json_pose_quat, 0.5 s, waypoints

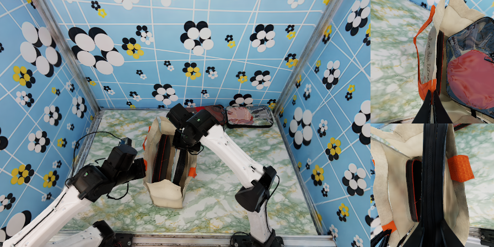R 309 2 260, 29 20 -94, -11 -97 -24, 20. L 228 158 242, 59 -28 -76, 4 -93 37, 3. Camera -101 -17 914, 63 1 -78, 2 -100 -1
{"right": {"position": [0.309, 0.002, 0.260], "rotation": [0.110, -0.982, 0.071, -0.137], "gripper": 0.020}, "left": {"position": [0.228, 0.158, 0.242], "rotation": [0.173, 0.935, 0.077, 0.299], "gripper": 0.003}}

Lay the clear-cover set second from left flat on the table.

{"right": {"position": [0.301, -0.045, 0.364], "rotation": [0.284, -0.940, 0.089, -0.165], "gripper": 0.000}, "left": {"gripper": 0.000}}
